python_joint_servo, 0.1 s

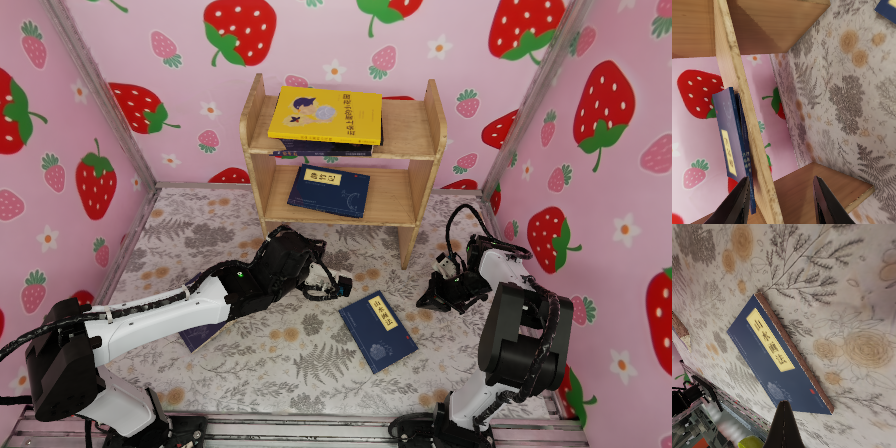R joints -15 96 62 -62 -36 -5, 276 -278 91, 6 59 -80, -19 -78 -59, 0. L joints -53 90 67 -9 -21 79, 327 -27 227, 76 -42 -50, -43 27 -86, 45. Camera -120 -62 872, 64 0 -77, 1 -100 1
right.servo_j([-0.256, 1.678, 1.076, -1.086, -0.625, -0.090])
right.gripper.move(0.000)
left.servo_j([-0.917, 1.574, 1.161, -0.154, -0.364, 1.386])
left.gripper.move(0.045)

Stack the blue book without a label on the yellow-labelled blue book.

right.servo_j([-0.269, 1.867, 1.082, -1.079, -0.820, -0.381])
left.servo_j([-1.022, 1.661, 1.027, 0.077, -0.306, 1.409])
